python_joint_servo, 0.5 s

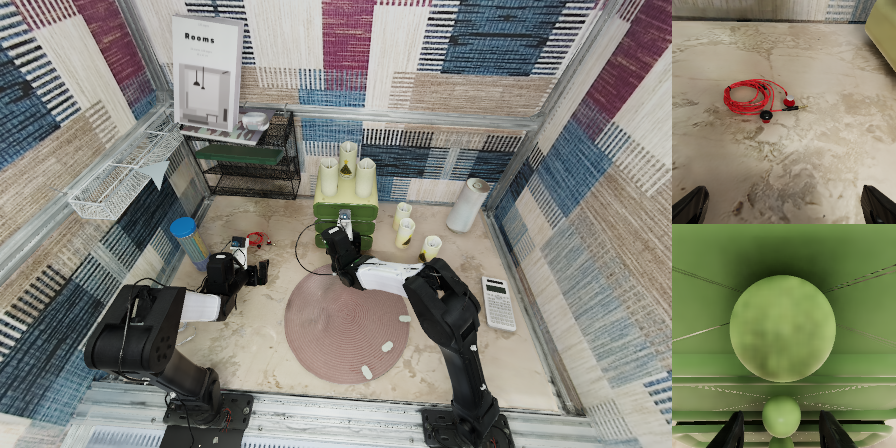R joints 43 123 81 17 41 18, 486 8 120, 94 0 -35, 0 -100 1, 48. L joints 0 88 24 37 6 0, 386 294 65, 87 -9 -48, -7 -100 5, 92. Camera -99 6 817, 66 3 -75, 7 -100 1
right.servo_j([0.748, 2.151, 1.411, 0.290, 0.712, 0.311])
right.gripper.move(0.048)
left.servo_j([0.008, 1.540, 0.416, 0.643, 0.101, 0.006])
left.gripper.move(0.092)

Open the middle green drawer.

right.servo_j([0.738, 2.154, 1.418, 0.287, 0.680, 0.290])
right.gripper.move(0.047)
